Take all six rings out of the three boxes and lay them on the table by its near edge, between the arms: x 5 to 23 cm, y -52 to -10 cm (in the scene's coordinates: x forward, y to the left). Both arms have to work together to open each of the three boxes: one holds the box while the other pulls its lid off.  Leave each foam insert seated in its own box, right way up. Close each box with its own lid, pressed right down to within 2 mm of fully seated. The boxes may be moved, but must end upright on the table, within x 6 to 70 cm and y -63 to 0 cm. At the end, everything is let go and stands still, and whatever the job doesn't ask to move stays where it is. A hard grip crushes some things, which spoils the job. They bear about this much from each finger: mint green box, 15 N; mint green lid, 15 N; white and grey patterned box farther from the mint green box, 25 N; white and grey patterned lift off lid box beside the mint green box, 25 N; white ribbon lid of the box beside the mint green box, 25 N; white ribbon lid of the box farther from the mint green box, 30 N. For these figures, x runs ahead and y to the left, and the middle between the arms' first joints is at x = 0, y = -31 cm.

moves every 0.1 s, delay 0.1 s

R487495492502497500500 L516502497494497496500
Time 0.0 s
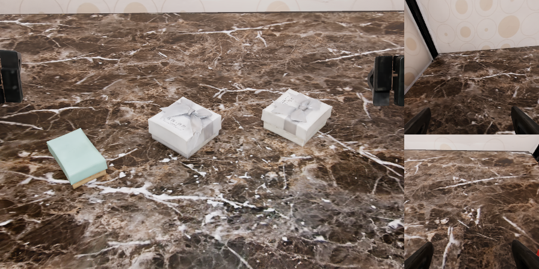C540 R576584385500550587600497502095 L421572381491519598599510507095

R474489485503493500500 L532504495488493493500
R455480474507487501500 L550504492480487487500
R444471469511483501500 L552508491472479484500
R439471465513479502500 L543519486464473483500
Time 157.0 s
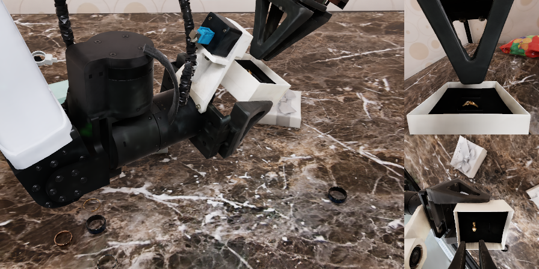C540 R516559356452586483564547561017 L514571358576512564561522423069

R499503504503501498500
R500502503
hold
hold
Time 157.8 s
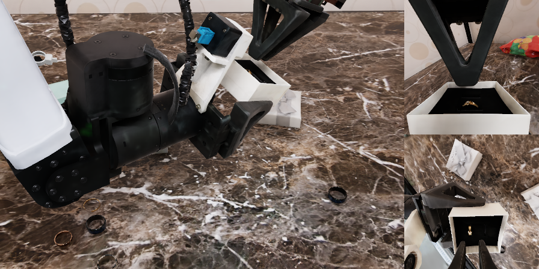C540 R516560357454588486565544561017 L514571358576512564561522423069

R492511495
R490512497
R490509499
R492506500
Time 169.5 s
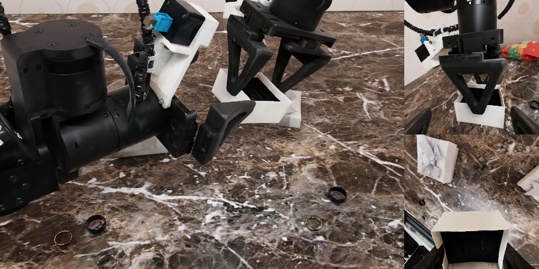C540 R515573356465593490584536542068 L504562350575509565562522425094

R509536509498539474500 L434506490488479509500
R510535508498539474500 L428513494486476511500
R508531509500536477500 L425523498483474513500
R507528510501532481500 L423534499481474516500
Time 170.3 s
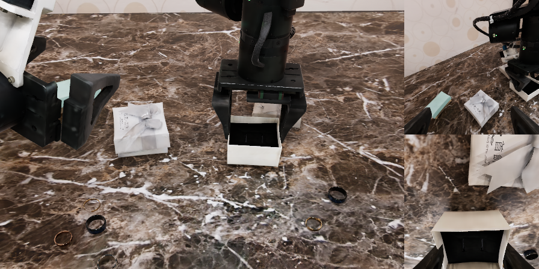C540 R517591358498600494599501488068 L464557347541523588587520455094

R503505502502502497500 L495521495492500506500
R504505500501501497500 L499512497495501503500
R503505500 L500507498496501501500
R503505500 L500505498
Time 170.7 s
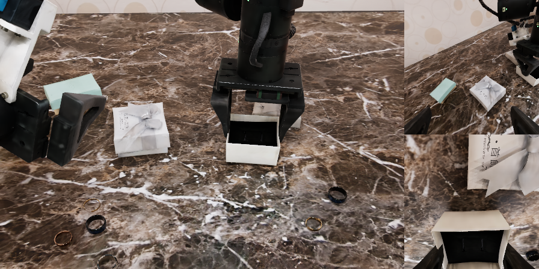C540 R517591358499600495599501486068 L462561346539529587586521454094

R503504500 L501503498
R503503499
R502502499 L501498500
R502502499 L501497500
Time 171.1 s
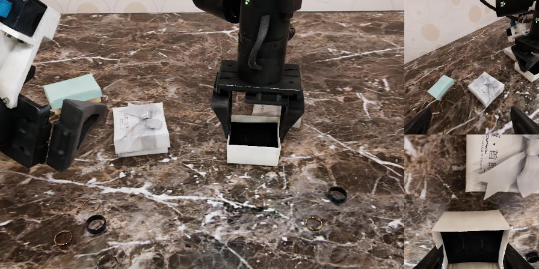C540 R518592359500600496599499486068 L462563345540532586586521453094

L501496501
L500496501
L500496501
L500496501
L500496501
L500496501
L500496501
L500497501
L500498501
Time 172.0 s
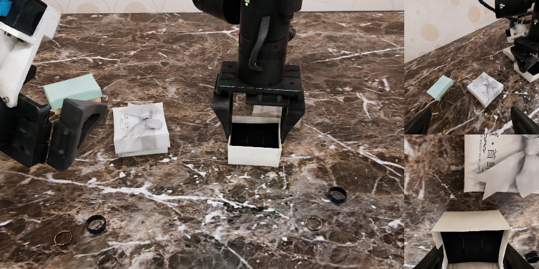C540 R518592359501600496599499486068 L463563345540532586586520452094

hold
R500499499500500500527
R500497499500500500527
R499484501500500500515
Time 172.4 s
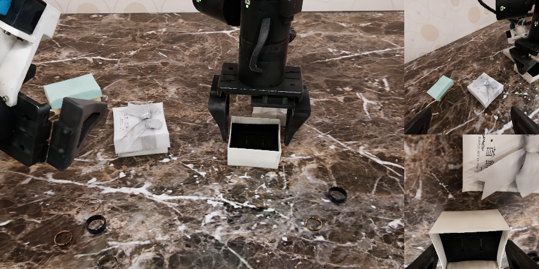C540 R518593358501600495599498486087 L463563345540532586586520452094

R498471502
R500465508
R502463515502501502500
R512473530503502501500
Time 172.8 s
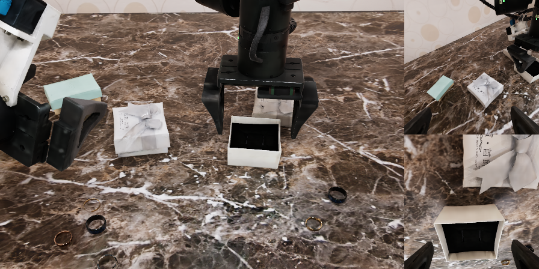C540 R517588359501600495599498486094 L463563345540532586586520452094

R521484543503502501500
R526496553503502500500
R526506555502501499500
R519506543
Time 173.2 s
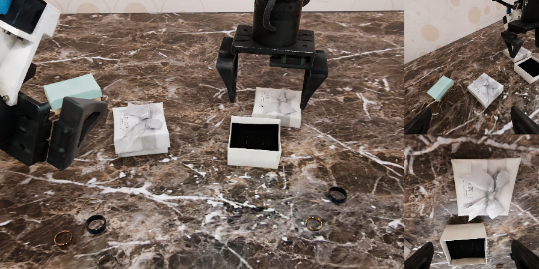C540 R524586372500600497598499481094 L463563345540532586586520453094

R512502534502498500500
R505495519502497501500
R501491511502497501500
R499490506502498501500
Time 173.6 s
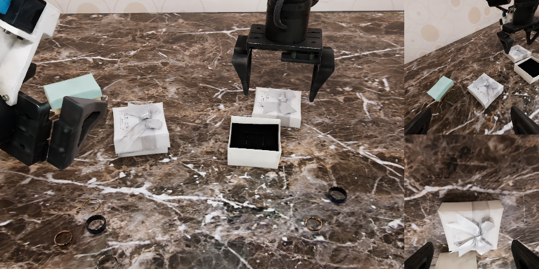C540 R529590381501600497598498480094 L463562345540532586586520453094

R499490506
R498490506
R498490506
R499492505
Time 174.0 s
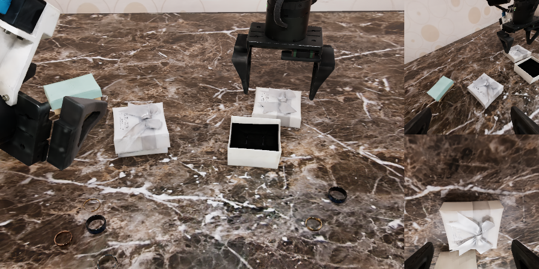C540 R528589382501600498598499481094 L463562345540532586586520453094

R500496502
hold
hold
hold
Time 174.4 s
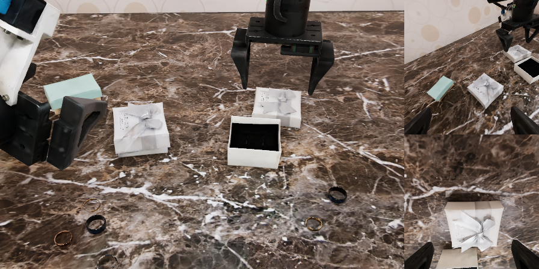C540 R528588382501600498598499481094 L463562345540532586586520453094

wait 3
R502506500
R504513500
R503520500
R503525499
R502523500
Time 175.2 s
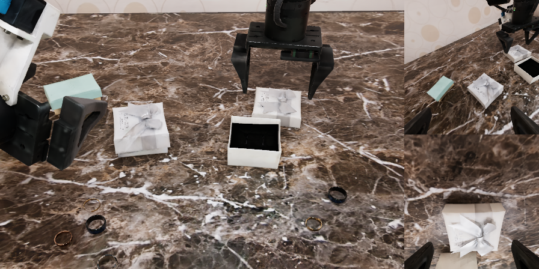C540 R528590382501600499598499482094 L463562345540532586586520453094

R502521501
R502517500
R502513500
R502511499
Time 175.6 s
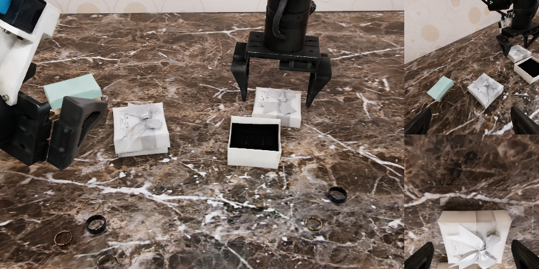C540 R528594382500600500598500482094 L463562345540532586586520453094

R503510498
R503510498
R503510497
R503508497
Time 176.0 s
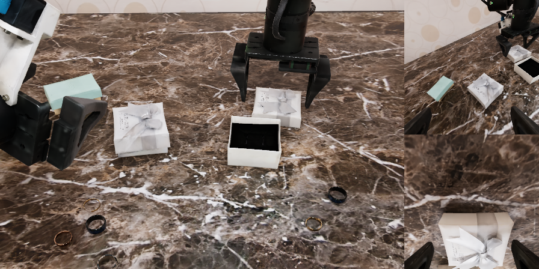C540 R528595383500600500598500482094 L463562345540532586586520453094

R502505498
hold
hold
hold
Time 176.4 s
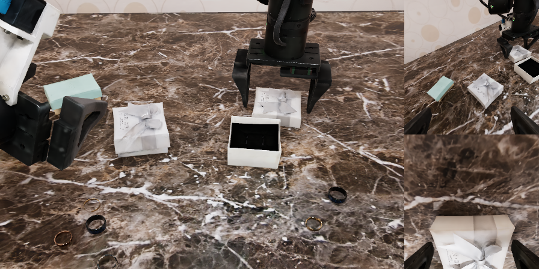C540 R529596382500600499598499481094 L463562345540532586586520453094

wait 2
R500500499500500500495
R500500499500500500495
R500500500500500500492
R500499501500500500492
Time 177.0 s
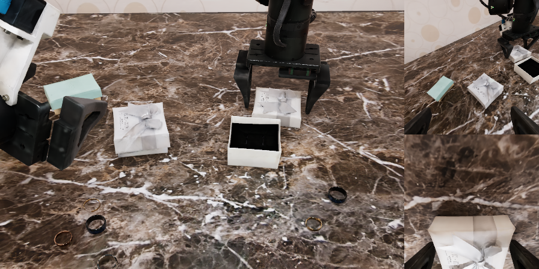C540 R529597382501600499598499481089 L463562345540532586586520453094

R500498501500500500492
R500498501500500500492
R499498501500500500492
R499498501500500500493
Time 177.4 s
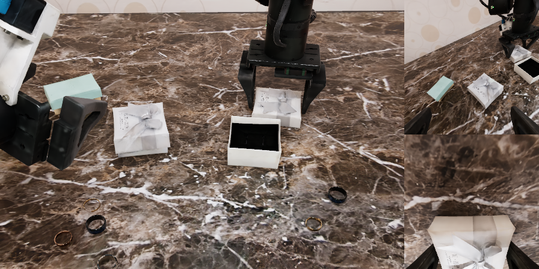C540 R529597382501600499598499481077 L463562345540532586586520453094

hold
hold
hold
R500499501500500501507
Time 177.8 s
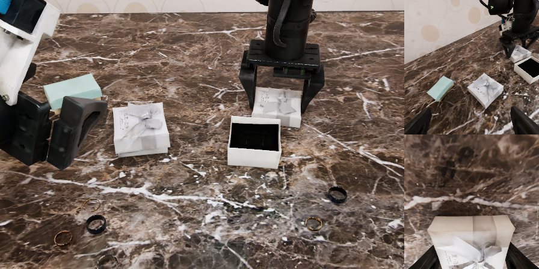C540 R529597382501600499598499481075 L463562345540532586586520453094

hold
hold
hold
R499500499
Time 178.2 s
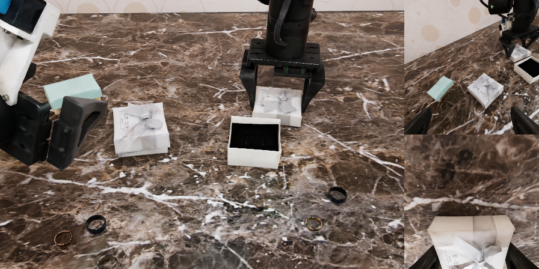C540 R529596382501600498598499481075 L463562345540532586586520453094

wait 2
R499499499
R498485499501500500500
R498471498502500499500
R494453492504499496500
R490439487507499494500
R481438470510498492500
R475444458511499491500
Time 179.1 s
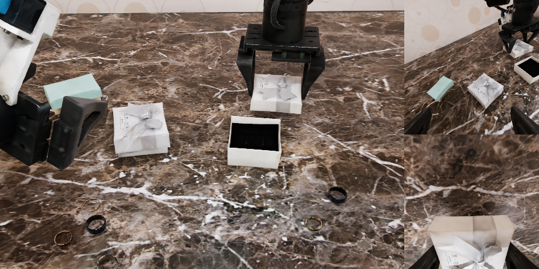C540 R527588380504600500599496484075 L463562345540532586586520453094

R471462445512500489500
R470482438511502487500
R476499442510503487500
R481505452510505489500
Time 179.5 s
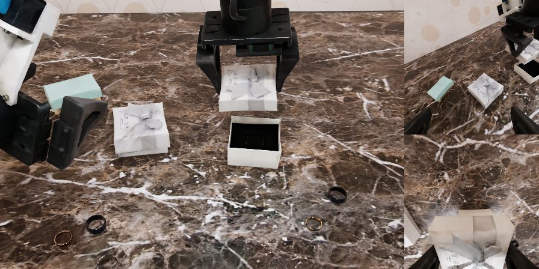C540 R512578360513598511599487492074 L463562345540532586586520453094

R494506471510506493500
R502505486510507496500
R512505504509506498500
R517503514508505500500
